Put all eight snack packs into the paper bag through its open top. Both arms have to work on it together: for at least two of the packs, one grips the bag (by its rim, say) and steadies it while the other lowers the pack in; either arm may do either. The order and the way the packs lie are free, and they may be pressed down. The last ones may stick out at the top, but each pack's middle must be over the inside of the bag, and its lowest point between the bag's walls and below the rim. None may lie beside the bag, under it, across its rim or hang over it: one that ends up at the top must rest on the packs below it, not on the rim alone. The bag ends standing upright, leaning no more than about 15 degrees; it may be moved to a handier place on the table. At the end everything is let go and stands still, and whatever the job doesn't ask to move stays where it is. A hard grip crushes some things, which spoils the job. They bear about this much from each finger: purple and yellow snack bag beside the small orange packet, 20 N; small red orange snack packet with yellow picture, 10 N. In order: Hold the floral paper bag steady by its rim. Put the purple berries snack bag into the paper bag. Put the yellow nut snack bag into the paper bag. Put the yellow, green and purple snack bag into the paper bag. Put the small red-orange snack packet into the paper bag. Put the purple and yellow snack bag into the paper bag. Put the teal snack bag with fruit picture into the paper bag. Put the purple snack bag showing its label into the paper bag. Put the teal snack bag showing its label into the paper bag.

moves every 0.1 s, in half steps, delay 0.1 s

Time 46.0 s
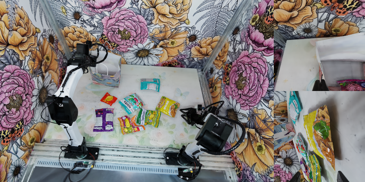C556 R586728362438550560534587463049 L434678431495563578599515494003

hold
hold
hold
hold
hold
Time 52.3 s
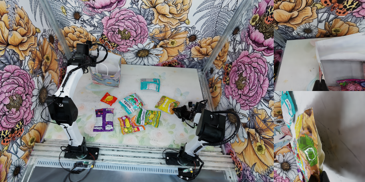C556 R576737372438551560534586463008 L434678431495563578599515494003

R498500500502500500495
R500500500500498500495
R500502498500498500495
hold
R498502498500498500506
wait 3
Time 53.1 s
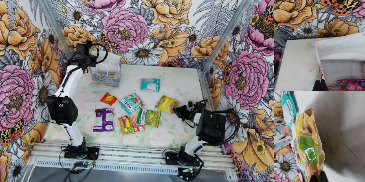C556 R576737373438550561535586464006 L434678431495563578599515494003

hold
hold
hold
R502470494
R505442492
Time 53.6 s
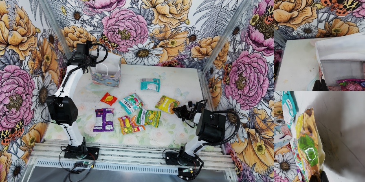C556 R575737373438550560535586464006 L434678431495563578599515494003

R505432490
R499418490508498493500
R491418483509494491500
R487424481509494489500
R479426483517490481500
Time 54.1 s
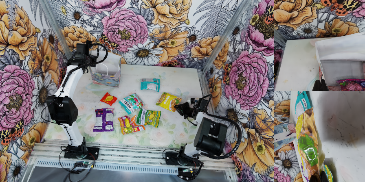C556 R575723372439550561538587468006 L434678431495563578599515494003

R467434486524486472500
R459438487528484466500
R461436491534486462500
R466436494533488460500
R470434496535490458500
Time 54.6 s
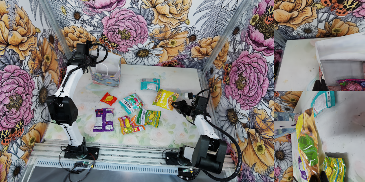C556 R567710369439549562555583488006 L434678431495563578599515494003

R472432500537490457500
R474430500539490457500
R474430502539490457500
R474428502539490457500
R474426502541492457500
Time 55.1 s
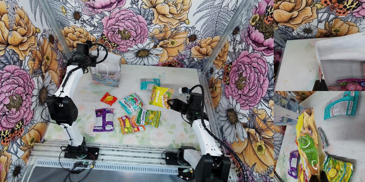C556 R557698367442549565573567514006 L434678431495563578599515494003

R476426502541492459500
R476426500541492459500
R476424502543494459500
R476420502543494459500
R478418501545494459500
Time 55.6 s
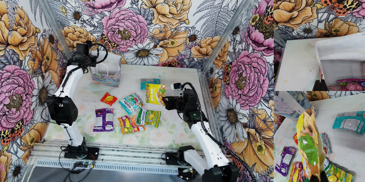C556 R547686365444548568582542538006 L434678431495563578599515494003

R480416503546494461500
R480418503546494461500
R482422503544494463500 L517488479509500507498
R484428505540496467500 L535478458517500515498
R491440509534500472500 L542472443521500519498
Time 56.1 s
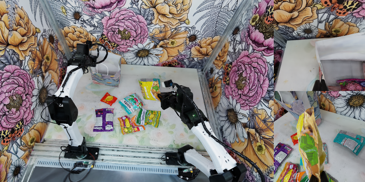C556 R538673363446543572582511555006 L435677431494561579599516495003

R490442507532500474500 L550468433524500523498
R488438505532498474500 L548470433526500522498
R488436505532498476500 L536472439526496522498
R486434505534498476500 L538476437528496522498
R486434505534498476500 L540478435528496524498
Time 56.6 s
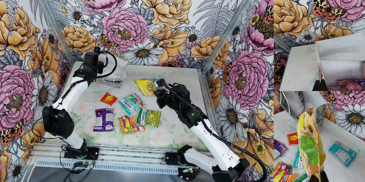C556 R532665362446541574577487563006 L447673419490548587596528495003

R488438505533498478500 L534480438528494524498
R484428503534496476500 L536484436528494524498
R478422501538494471500 L536488434530492524498
R486436503531498480500 L517490453521492519498
R485460517527500484500 L511492459519492517498
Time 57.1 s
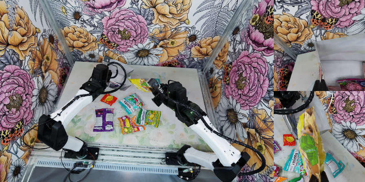C556 R525656361445537575566464566006 L458671406486531594591542499003

R482484529525504486500 L511496461519492515498
R474496538520504493500 L515498451521492517498
R473498542518504501500 L522498444521494519498
R477506548516506507500 L521500447521492519498
R475518552515508509500 L519502447521492519498
